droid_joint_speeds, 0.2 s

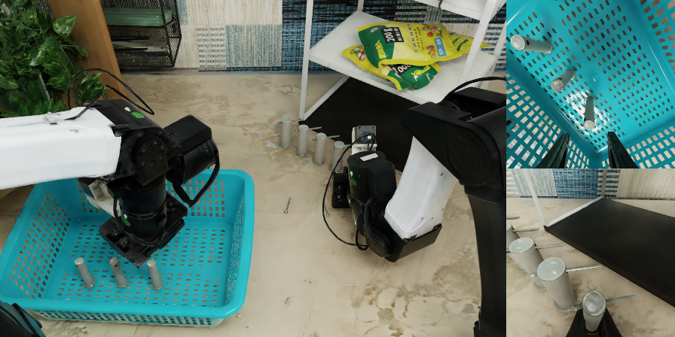R joints 27 119 33 64 26 10, 416 -165 22, 93 1 -37, 2 -100 0, 13. L joints -45 80 56 -66 -11 -97, 180 171 99, 11 14 -98, 79 -62 0, 40. Camera -244 0 713, 69 2 -72, 2 -100 -2

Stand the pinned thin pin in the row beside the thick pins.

[-0.01, -0.04, 0.00, -0.05, -0.01, 0.03, 0.59, -0.03, 0.07, -0.05, 0.07, 0.01, -0.29, 0.58]
